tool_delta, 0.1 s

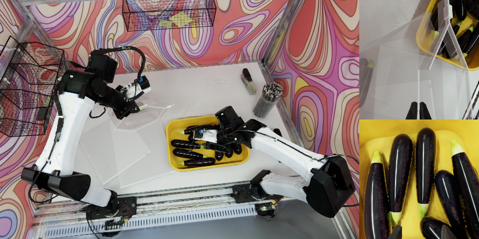R 99 764 328, -52 84 15, 9 -12 99, 41. L -170 572 378, 41 88 23, 51 -1 -86, 1. Camera 865, -2 86 50, 100 3 0

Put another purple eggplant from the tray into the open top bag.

R502508532494514501493 L501503496500500500499
